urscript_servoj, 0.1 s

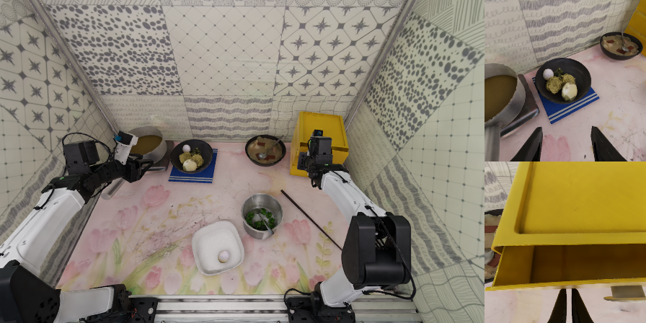R joints 0 94 70 -15 10 7, 476 -330 179, 76 -16 -63, -20 -98 1, 7. L joints 8 79 65 -22 33 22, 404 274 253, 75 -45 -48, -51 -86 2, 50. Camera -46 -58 800, 63 -1 -78, 0 -100 1
servoj([0.0015, 1.6481, 1.2252, -0.2584, 0.1712, 0.1136]) # right
rq_move(235) # right
servoj([0.1399, 1.3747, 1.1377, -0.3850, 0.5691, 0.3867]) # left
rq_move(119) # left

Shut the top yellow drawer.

servoj([-0.0106, 1.6758, 1.2968, -0.2492, 0.1430, 0.1014]) # right
rq_move(236) # right
rq_move(118) # left
